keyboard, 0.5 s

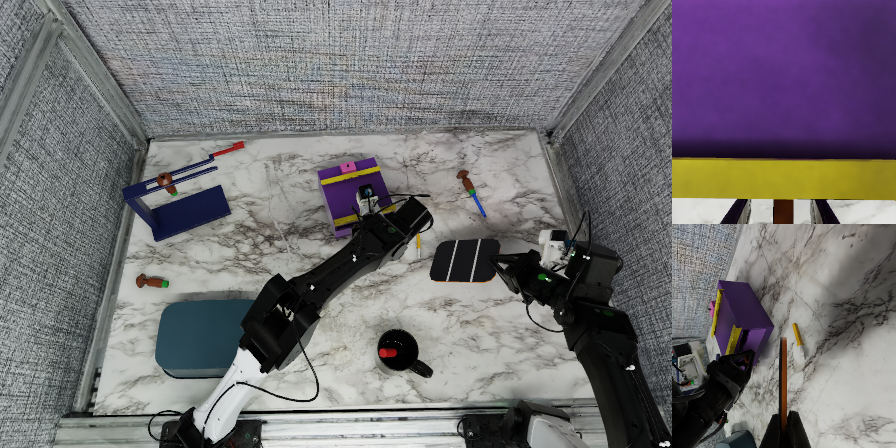R 320 762 290, -48 58 66, 50 80 -33, 4. L 72 863 401, -16 82 54, 96 0 28, 35. Camera 914, 0 90 44, 100 0 0

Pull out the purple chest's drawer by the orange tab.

R> x4 L> a1 f2 x35
